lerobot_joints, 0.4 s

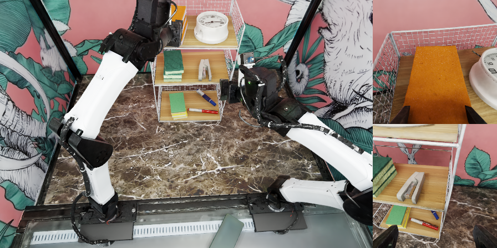R joints 38 61 62 -23 28 11, 319 -154 340, 93 13 -34, 14 -99 -1, 87. L joints -37 104 131 -47 -24 -8, 429 52 469, 92 -22 -33, -23 -97 0, 54. Camera -190 38 838, 57 -4 -82, -6 -100 0
{"right_j1.pos": 38.2, "right_j2.pos": 60.8, "right_j3.pos": 61.6, "right_j4.pos": -22.8, "right_j5.pos": 28.3, "right_j6.pos": 10.7, "right_grip.pos": 94, "left_j1.pos": -37.4, "left_j2.pos": 104.4, "left_j3.pos": 130.5, "left_j4.pos": -46.6, "left_j5.pos": -24.1, "left_j6.pos": -8.2, "left_grip.pos": 58}

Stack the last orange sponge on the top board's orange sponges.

{"right_j1.pos": 38.2, "right_j2.pos": 60.8, "right_j3.pos": 61.6, "right_j4.pos": -22.8, "right_j5.pos": 28.3, "right_j6.pos": 10.7, "right_grip.pos": 95, "left_j1.pos": -37.7, "left_j2.pos": 103.7, "left_j3.pos": 130.1, "left_j4.pos": -46.8, "left_j5.pos": -24.3, "left_j6.pos": -8.3, "left_grip.pos": 87}
